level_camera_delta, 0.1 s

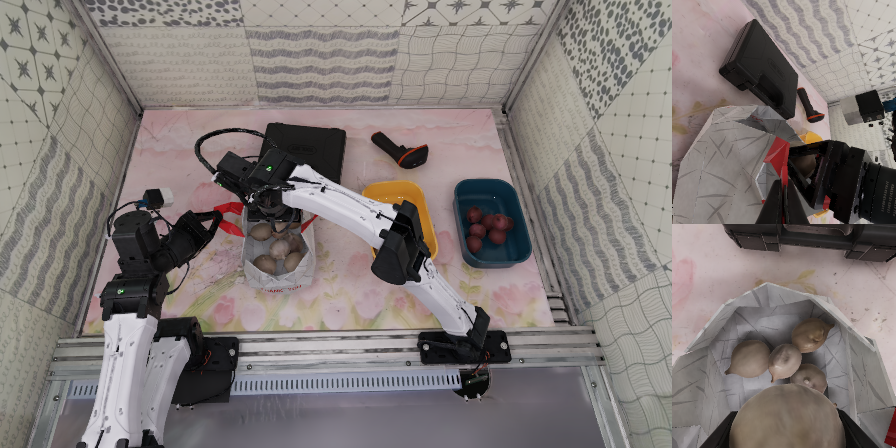R -122 766 459, -5 93 36, 100 5 1, 61. L -237 708 410, 46 37 81, 57 -82 6, 4. Camera 925, 1 87 49, 100 -1 0

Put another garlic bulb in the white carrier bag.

R491530535504497500496 L500500500500500500496
